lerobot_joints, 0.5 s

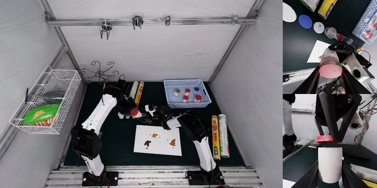R joints 32 131 65 78 -60 6, 343 88 140, -6 99 10, 100 5 6, 46. L joints -20 102 101 -73 23 -48, 339 113 198, 8 -45 -89, 41 -80 44, 52. Camera -83 62 905, 62 0 -78, -1 -100 -1
{"right_j1.pos": 32.2, "right_j2.pos": 131.3, "right_j3.pos": 64.7, "right_j4.pos": 77.8, "right_j5.pos": -60.5, "right_j6.pos": 5.9, "right_grip.pos": 49, "left_j1.pos": -20.2, "left_j2.pos": 102.3, "left_j3.pos": 100.6, "left_j4.pos": -73.2, "left_j5.pos": 23.5, "left_j6.pos": -48.2, "left_grip.pos": 56}

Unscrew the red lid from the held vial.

{"right_j1.pos": 32.2, "right_j2.pos": 131.3, "right_j3.pos": 64.7, "right_j4.pos": 77.8, "right_j5.pos": -60.5, "right_j6.pos": 5.9, "right_grip.pos": 34, "left_j1.pos": -19.3, "left_j2.pos": 101.9, "left_j3.pos": 103.0, "left_j4.pos": -76.4, "left_j5.pos": 23.6, "left_j6.pos": -47.0, "left_grip.pos": 48}
